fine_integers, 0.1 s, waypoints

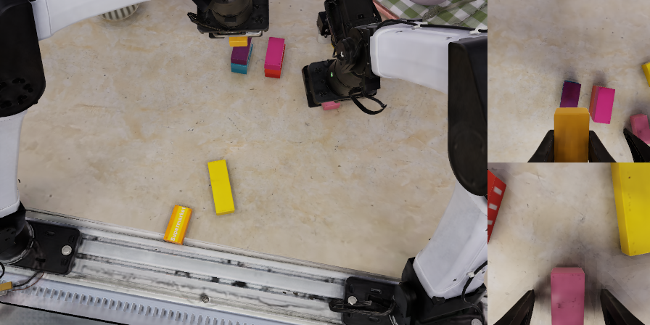R 358 -148 16, 31 13 -94, 37 -93 -1, 64. L 382 21 125, 42 -1 -91, 15 -98 9, 28. Camera -111 -66 717, 40 6 -92, 17 -99 1
35763,-14759,1648,-29748,-5713,-5124,6366,38223,2076,12511,30081,2573,6604,2816

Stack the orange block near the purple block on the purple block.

35725,-14775,1573,-29781,-5684,-5135,6504,40517,1685,8690,30508,440,5956,1676
